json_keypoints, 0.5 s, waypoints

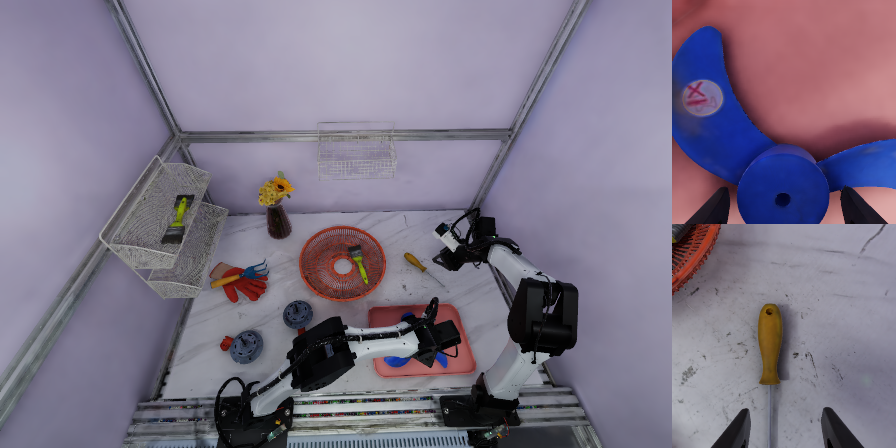R 438 -282 105, 45 42 -79, 67 -75 -1, 47. L 164 -155 30, 28 -19 -94, -54 -84 1, 68. Camera -109 88 906, 66 -1 -75, -1 -100 0
{"right": {"points": [384.1, -331.8, 199.6, 415.9, -257.1, 105.2, 460.3, -306.9, 104.3]}, "left": {"points": [129.5, -131.8, 142.3, 140.1, -192.0, 30.1, 187.3, -117.6, 29.2]}}

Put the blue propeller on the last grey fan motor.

{"right": {"points": [384.8, -332.1, 197.1, 415.6, -257.3, 102.3, 460.5, -307.7, 101.2]}, "left": {"points": [129.6, -131.9, 142.5, 155.6, -167.8, 29.9, 171.8, -142.2, 29.6]}}
